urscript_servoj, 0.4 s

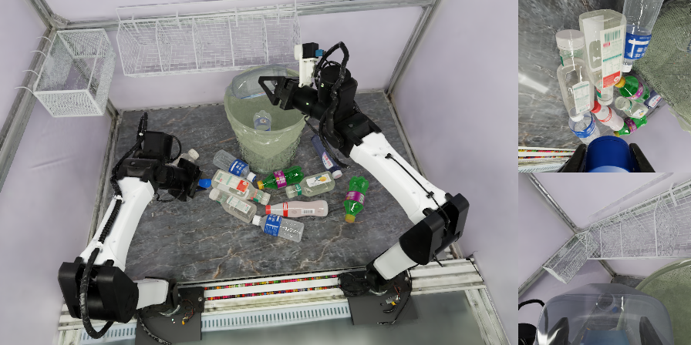R joints 27 91 91 -4 -18 34, 426 -30 423, 70 71 -7, 54 -60 -59, 56. L joints -11 78 69 -57 27 -70, 287 170 194, 25 -53 -81, 73 -45 51, 30. Camera -110 32 940, 48 -2 -87, -9 -100 -2
servoj([0.4727, 1.5932, 1.5876, -0.0750, -0.3215, 0.5957]) # right
rq_move(100) # right
servoj([-0.1844, 1.3619, 1.1991, -1.0008, 0.4763, -1.2249]) # left
rq_move(173) # left

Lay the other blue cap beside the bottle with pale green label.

servoj([0.4896, 1.8376, 1.9824, -0.6207, -0.1720, 0.2845]) # right
rq_move(210) # right
servoj([-0.2169, 1.5483, 1.2952, -1.0854, 0.1011, -1.1390]) # left
rq_move(255) # left
